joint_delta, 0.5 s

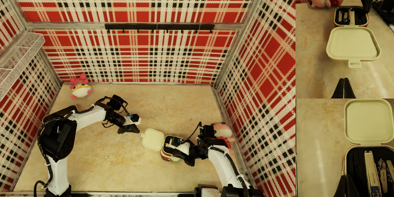R joints -5 64 35 -52 -44 -76, 188 -201 97, 17 69 -70, 96 -27 -3, 1. L joints -28 115 80 -36 53 66, 313 -9 98, -21 -79 -57, -97 25 1, 0. Camera -121 -60 883, 64 0 -76, 0 -100 1

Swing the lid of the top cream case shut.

R500486498487478482499
